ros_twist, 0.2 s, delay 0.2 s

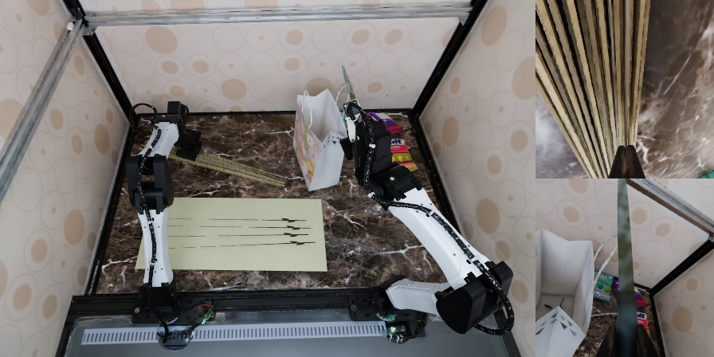R 383 -219 355, 95 -14 -28, 0 -89 46, 17. L 543 270 37, 28 -26 -92, 87 -34 36, 1. Camera -172 27 985, 53 -1 -85, -1 -100 0

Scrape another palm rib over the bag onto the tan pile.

right_twist: {linear: {x: 0.000, y: 0.000, z: 0.000}, angular: {x: 0.00, y: 0.00, z: 0.00}}
right_gripper: {position: 0.000}
left_twist: {linear: {x: 0.001, y: -0.002, z: 0.000}, angular: {x: 0.00, y: 0.00, z: 0.00}}
left_gripper: {position: 0.000}
